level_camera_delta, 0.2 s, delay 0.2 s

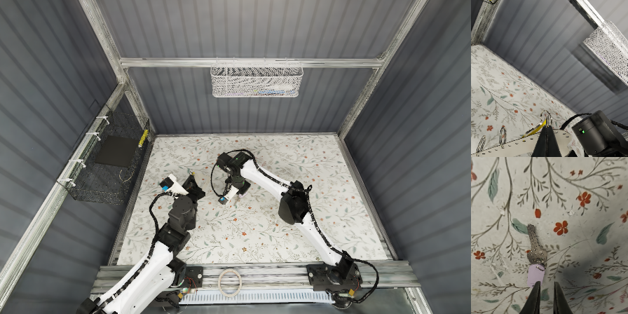R 8 853 445, -1 100 2, -78 -2 63, 13. L -171 655 401, -7 8 99, 77 -63 11, 2. Camera 900, 0 79 61, 100 0 0

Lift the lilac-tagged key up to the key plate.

R499500499500500500501 L500500500500500500498
